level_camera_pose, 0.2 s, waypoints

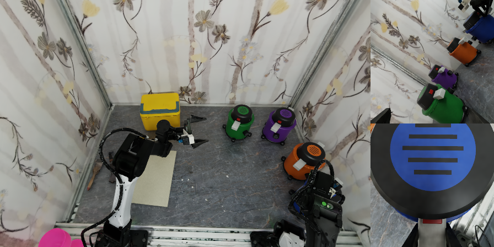R 456 778 240, 45 85 27, 49 2 -87, 30. L 77 721 547, 99 -11 4, 12 82 -56, 99. Camera 920, -1 77 63, 100 1 0
R614694310545585527549502413030 L519680387599489504512582444099

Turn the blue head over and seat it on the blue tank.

R613697309542588524550500413071
